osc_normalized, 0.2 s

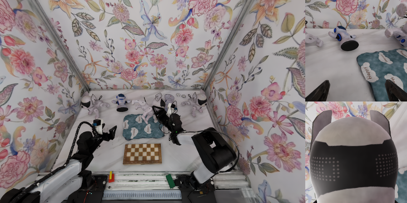R 393 -73 177, 79 61 -4, 12 -21 -97, 60. L 297 230 120, 91 -28 -31, -25 -96 15, 91. Camera -52 -59 796, 64 0 -77, 0 -100 0

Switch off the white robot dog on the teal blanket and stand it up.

[0.106, 0.043, 0.060, -0.228, -0.152, -0.089, 0.60, 0.091, 0.275, 0.022, -0.047, -0.083, 0.090, -0.87]
